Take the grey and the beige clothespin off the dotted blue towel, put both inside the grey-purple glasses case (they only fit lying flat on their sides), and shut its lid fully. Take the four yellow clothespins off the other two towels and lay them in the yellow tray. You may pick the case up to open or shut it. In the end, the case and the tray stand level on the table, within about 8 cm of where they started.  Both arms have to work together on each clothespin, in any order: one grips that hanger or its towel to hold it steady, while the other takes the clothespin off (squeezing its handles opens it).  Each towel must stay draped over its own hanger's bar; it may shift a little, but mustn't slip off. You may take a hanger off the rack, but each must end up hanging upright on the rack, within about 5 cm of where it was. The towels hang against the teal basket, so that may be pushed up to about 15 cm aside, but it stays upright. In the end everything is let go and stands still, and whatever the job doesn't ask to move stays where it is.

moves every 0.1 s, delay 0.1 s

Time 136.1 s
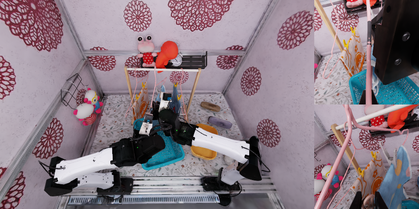C550 R496629361467512593590534528018 L486639336506530595598517488003

R499503499 L500498500
R500502499 L501498500
L501498500
L501497500
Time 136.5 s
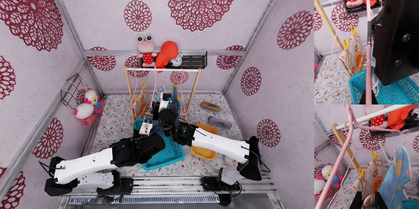C550 R496629361467512593590534528018 L486640336506530595598517488003

L501498500
L501498500
R495499497502490498500 L502498500499500494498
R491497494505482498500 L504499500498501490498
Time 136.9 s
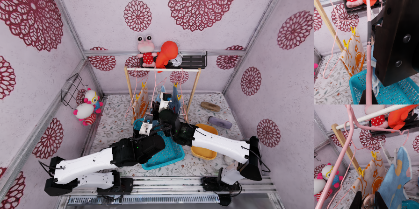C550 R495629361465512593590533529018 L486640336506530595598517488003

R495498497505481497500 L504499500497501487498
R500498501504484497500 L503498500497501485498
R501496503502489497500 L502499499497501485498
R502495503501493497500 L500500500497501486498
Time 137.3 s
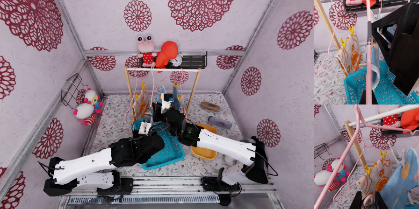C550 R495628359452509587585530544018 L487639335509531595599508488003

R503493502500496498500 L499501501497500490498
R505490502 L500503501497500493498
R507485502 L500503501498500495498
R509479502 L500502501498500497498
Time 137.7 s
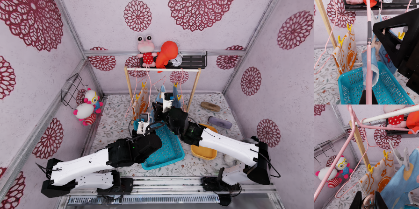C550 R495628359447510584583529548018 L487639335512531594599498488003

R510471502501501501500 L499502501
R512465502502502503500 L498503501
R511466503503502504500 L498503501
R510469503504502505500 L497504501
